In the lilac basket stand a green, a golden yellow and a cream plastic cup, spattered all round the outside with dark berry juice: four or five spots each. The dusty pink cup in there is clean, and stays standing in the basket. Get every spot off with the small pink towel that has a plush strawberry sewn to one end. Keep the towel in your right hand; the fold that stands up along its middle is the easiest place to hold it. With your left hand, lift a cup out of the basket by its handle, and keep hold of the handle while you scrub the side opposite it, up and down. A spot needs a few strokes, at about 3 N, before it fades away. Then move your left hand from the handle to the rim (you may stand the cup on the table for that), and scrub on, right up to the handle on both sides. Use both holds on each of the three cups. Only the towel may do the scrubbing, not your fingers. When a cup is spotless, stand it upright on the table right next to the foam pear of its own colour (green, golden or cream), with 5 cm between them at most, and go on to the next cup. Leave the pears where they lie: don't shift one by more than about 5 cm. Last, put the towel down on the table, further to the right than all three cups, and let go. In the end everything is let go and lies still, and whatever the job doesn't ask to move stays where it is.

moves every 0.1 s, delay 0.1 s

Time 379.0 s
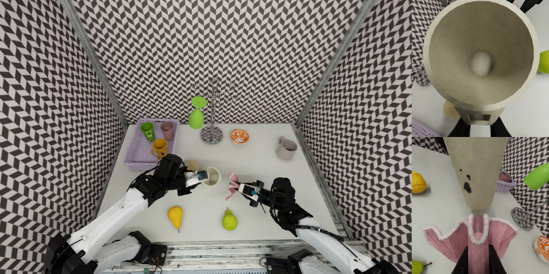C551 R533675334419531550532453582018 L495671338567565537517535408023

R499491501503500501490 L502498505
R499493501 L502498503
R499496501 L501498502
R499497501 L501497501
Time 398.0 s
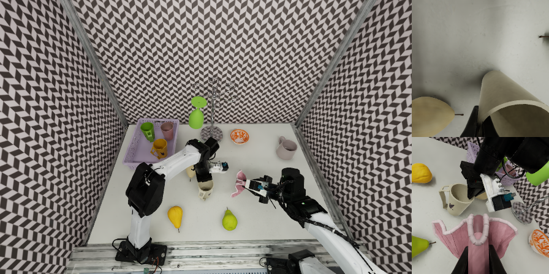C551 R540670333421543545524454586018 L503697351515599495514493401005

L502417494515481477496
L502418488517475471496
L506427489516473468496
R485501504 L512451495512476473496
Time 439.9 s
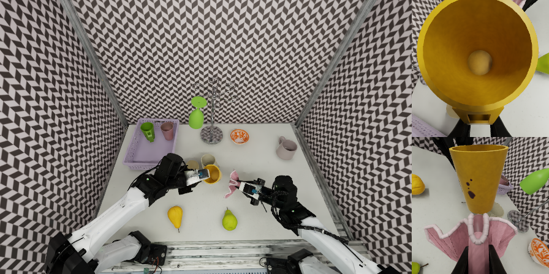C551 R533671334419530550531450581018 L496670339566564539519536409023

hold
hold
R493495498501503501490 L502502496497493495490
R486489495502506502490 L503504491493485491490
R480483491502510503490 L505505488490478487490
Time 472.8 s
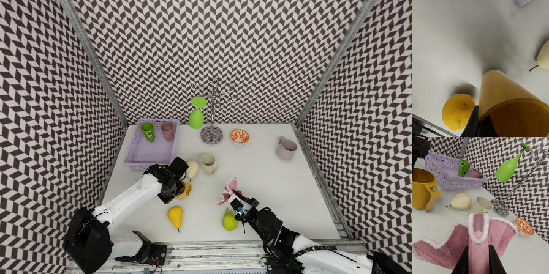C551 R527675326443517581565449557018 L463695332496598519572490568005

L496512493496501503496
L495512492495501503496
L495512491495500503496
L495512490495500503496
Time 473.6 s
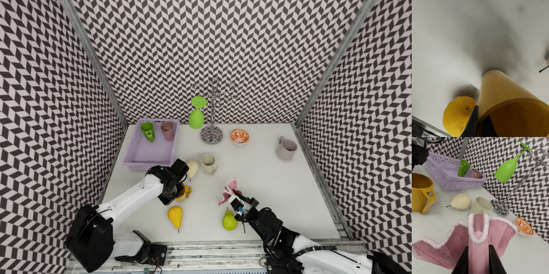C551 R527675326443517581565449557018 L463699331494599516573493568005

L499500498
L499500498
L498500499
L499500499
hold
L499500499500500500538
L499500499500500500538
L500500500500500500525
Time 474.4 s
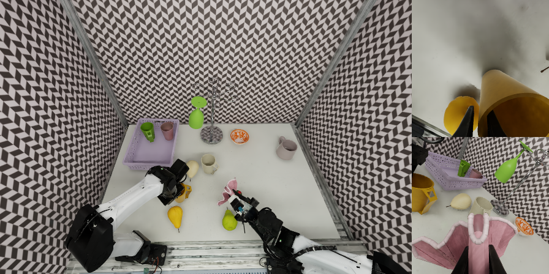C551 R527675326443517581565449557018 L463699331494599515573494568029

hold
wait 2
L501482498
L502464496
L495451516502502501500
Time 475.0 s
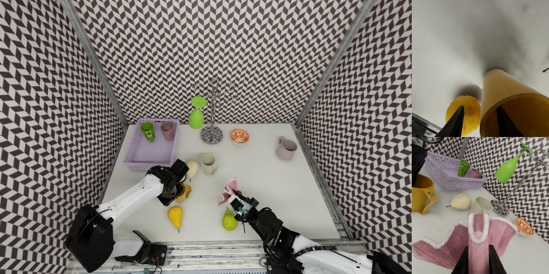C551 R527675326443517581565449557018 L462697330493599514573495568042

L487447534505504502500
L474465554505508504500
L465487565504511508500
L463500572504514509500
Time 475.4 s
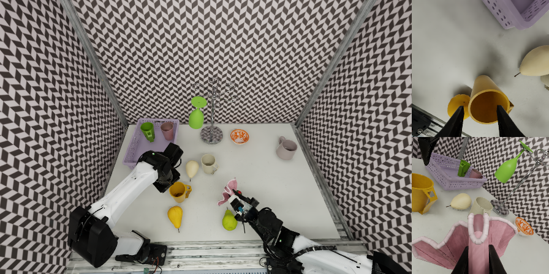C551 R527675326443517581565449557018 L458683341493598518573492568042

L466500579507517509500
L468495586510518507500
L469492590512518507500
L468493591512517508500
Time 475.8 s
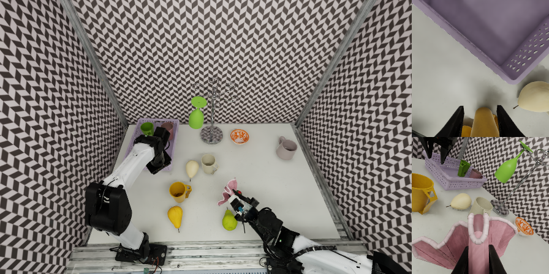C551 R527675326443517581565449557018 L445686363489597520580497560042

L468494590512517508500
L467495589511516508500
L466495589511516508500
L467498584511515508500
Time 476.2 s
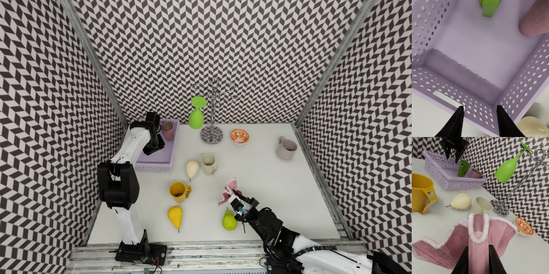C551 R527675326443517581565449557018 L434686389486595528587498550042

L470502578510514508500
L479512556507511506500
L488520539505508504500
L495515520503505502500
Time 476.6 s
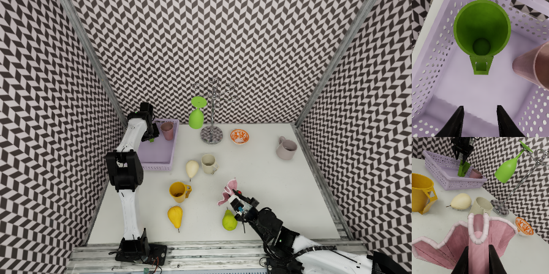C551 R527675326443517581565449557018 L424690410484592535591501540042

L498505516505503501500
L500498514506502501500
L500497513505502501500
L500498511504501500500
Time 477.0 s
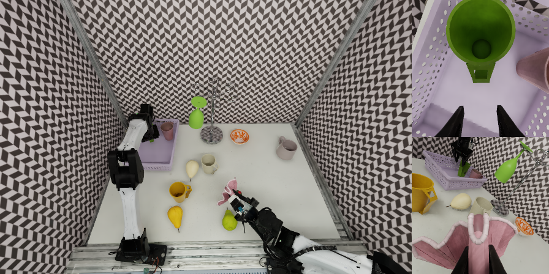C551 R527675326443517581565449557018 L424693412483592535592502538042

L500498510504501500500
L500498510504501500500
L500499508503501500500
L500500505
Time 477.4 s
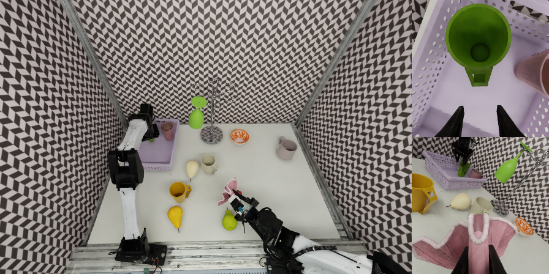C551 R527675326443517581565449557018 L424692413483591538593501537042

L500500503
hold
hold
L500498500
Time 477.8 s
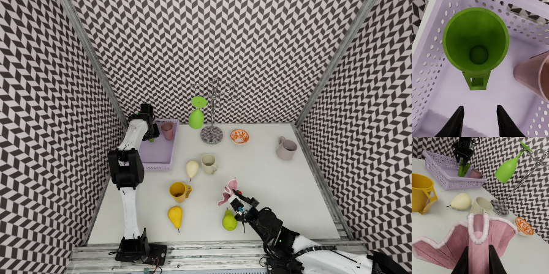C551 R527675326443517581565449557018 L424693414484591539593501537042

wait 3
L496512505
L492524511
L490531514500499500500
L491532515
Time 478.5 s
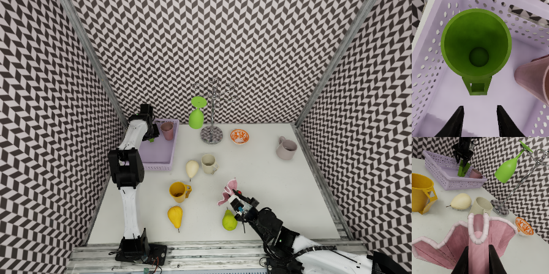C551 R527675326443517581565449557018 L422696416484591539593501537042

L495519511
L499505508
L501496506503500500500
L501494505
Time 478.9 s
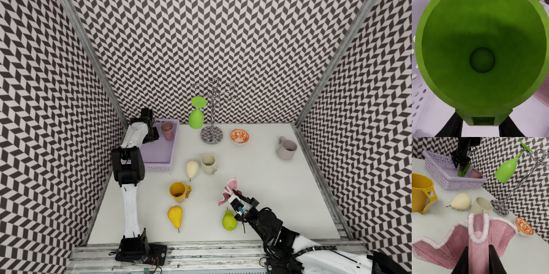C551 R527675326443517581565449557018 L420704418483592537593501538042

L501495503
L501497502
L501498501
L501498500
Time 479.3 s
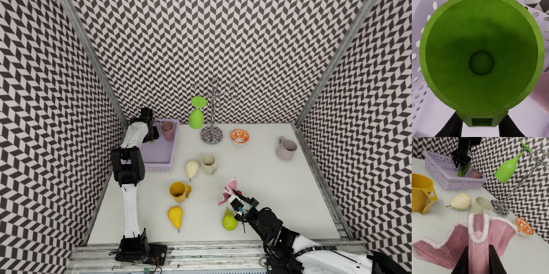C551 R527675326443517581565449557018 L420703419483591538593501538042

hold
hold
hold
L500499499500500500460
L500499499500500500460
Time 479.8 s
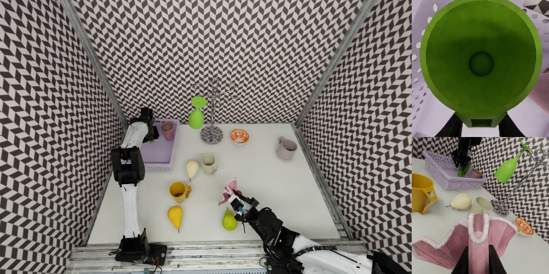C551 R527675326443517581565449557018 L420703419483591539593501538032

L500499499500500500479
L500499499500500500478
L500499499500500500478
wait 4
L499483493502500500490
L499467486504500500490
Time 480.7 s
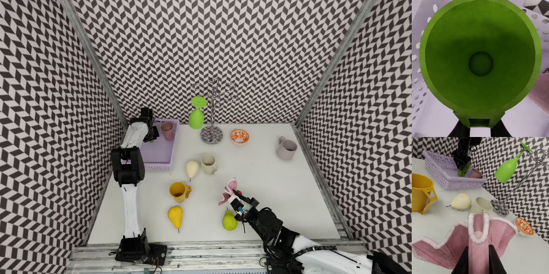C551 R527675326443517581565449557018 L420703419483591539593501538023

L498442478507500500490
L497420477511500499490
L501411471514507501490
L505416463515514502490
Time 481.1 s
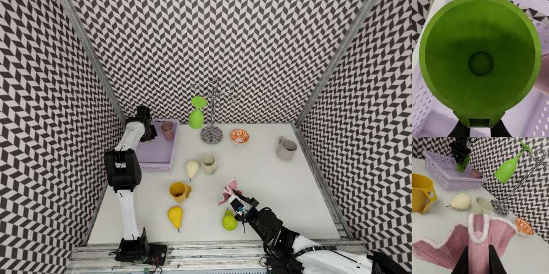C551 R527675326443517581565449557018 L421690411484589543593499537023

L516446455512526506490
L524470457511536509490
L530487463511544512490
L532492470512547513490
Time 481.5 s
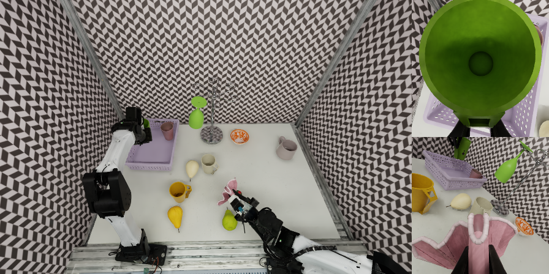C551 R527675326443517581565449557018 L425674393491585553599501516023

L535487477514550514490
L538482480516551514490
L541480482516552513490
L543481481515552513490
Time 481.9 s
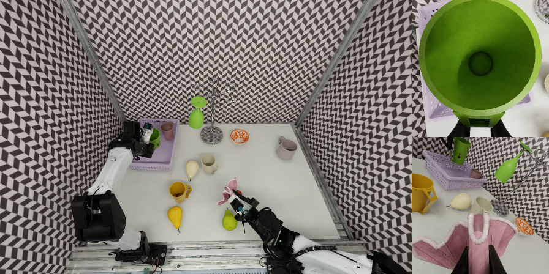C551 R527675326443517581565449557018 L434675380507582557595513471023

L545483481514552513490
L547484480514552513490
L550485479512552512490
L551487476511552512490
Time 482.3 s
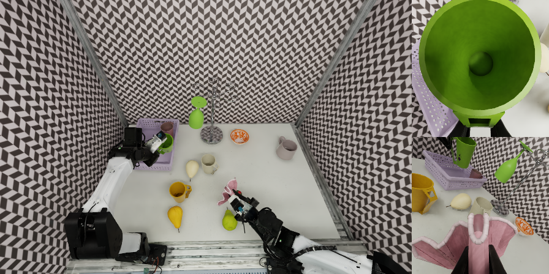C551 R527675326443517581565449557018 L446671372524578558568529433023

R502498507499492497490 L554488475509552512490
R504497513497484495490 L555487474509551512490
R505493521495472492490 L558482474510551511490
R496488520493459490490 L560479476510550511490
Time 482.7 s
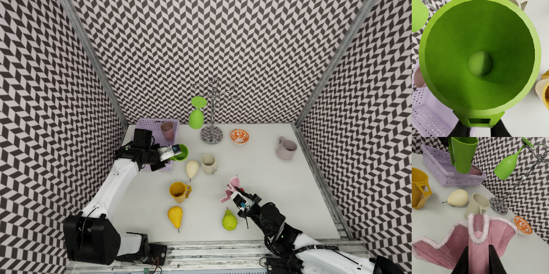C551 R531675331442520579562448559018 L462670364539580546523540411023

R489488516492450489490 L562481476509550511490
R485495509490444488490 L563486475507549511490
R486501500488444489490 L561491474505546511490
R489502494487446490490 L559492473504544511490
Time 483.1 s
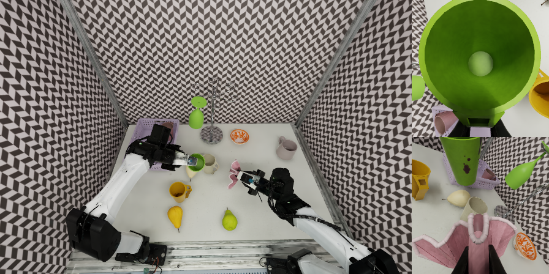C551 R534670347423532555532446578018 L481665357548582532473548417023

R492503487488454493490 L549493477503536509490
R495505482488462495490 L538495482503529508490
R497508473489474499490 L520499489501517506490
R497507472489484501490 L509500494500509504490
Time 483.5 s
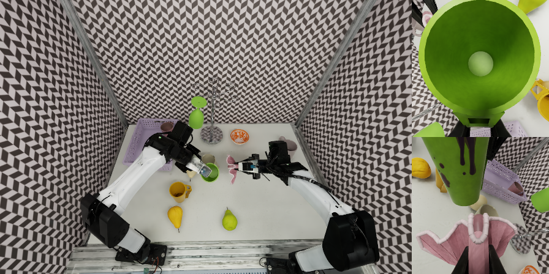C551 R532669352412544520493448585018 L497662350550585517441548435023

R498504474491491502490 L504501498499504502490
R498500482492494503490 L504500500499503501490
R498498487494495504490 L505499500
R497496489494496504490 L505499500
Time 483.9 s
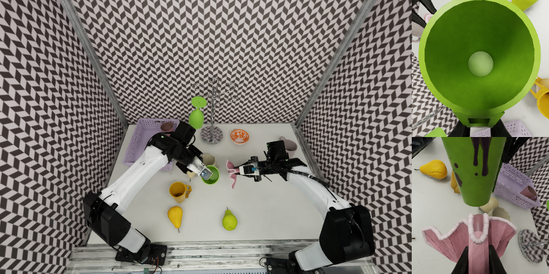C551 R533671347412546511485452586018 L497663349548586516437546438023

R498496492495498503490 L505499500
R499498496496499502490 L504499499
R500500498497500501490 L503499499
L502499499
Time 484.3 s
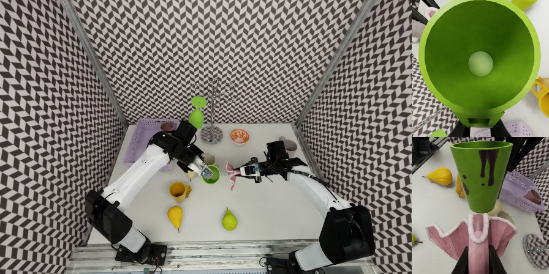C551 R532670345410544507484454588018 L498663350548587515436546439023

hold
hold
hold
hold
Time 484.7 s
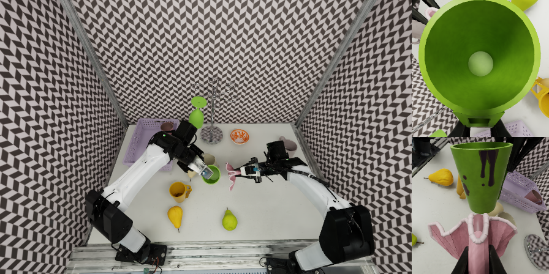C551 R532670345410544506484455588018 L498663349548587514436546439023

hold
hold
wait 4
R490481495501495499490 L503497503502508505490
R481461489501491499490 L507495505505516511490
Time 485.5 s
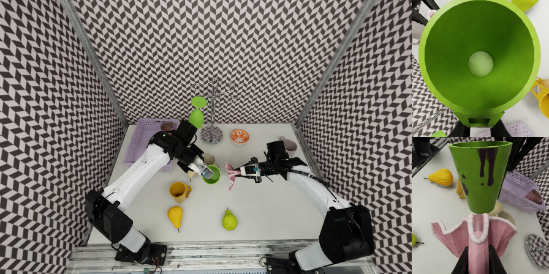C551 R532669345410544506484456588018 L499662349548587514435546439023

R476467489501491499490 L505496504504514510490
R474486485499493499490 L498503499502509509490
R477509482495495499490 L499501499502503502490
R479514484494495500490 L510495504504501496490
